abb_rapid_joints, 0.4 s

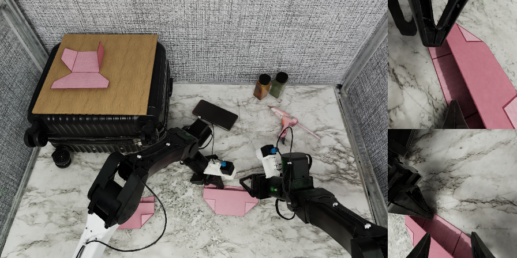R joints 9 86 35 0 -30 10, 321 -164 57, 44 58 -68, 31 -81 -49, 49. L joints -36 141 107 -49 48 75, 323 -77 14, -37 -65 -66, -90 43 8, 0. Camera 2 -10 862, 53 2 -85, 2 -100 -1
T_ROB_R: MoveAbsJ [9.0,86.4,35.1,0.4,-30.5,10.3], vmax, fine, tool0;
T_ROB_R: g_MoveTo 49.4;
T_ROB_L: MoveAbsJ [-35.8,141.0,107.2,-48.8,48.5,74.8], vmax, fine, tool0;
T_ROB_L: g_MoveTo 0.0;

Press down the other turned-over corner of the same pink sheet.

T_ROB_R: MoveAbsJ [8.8,86.6,35.4,-0.6,-30.9,10.3], vmax, fine, tool0;
T_ROB_R: g_MoveTo 50.3;
T_ROB_L: MoveAbsJ [-35.9,142.1,106.7,-49.3,48.1,74.8], vmax, fine, tool0;
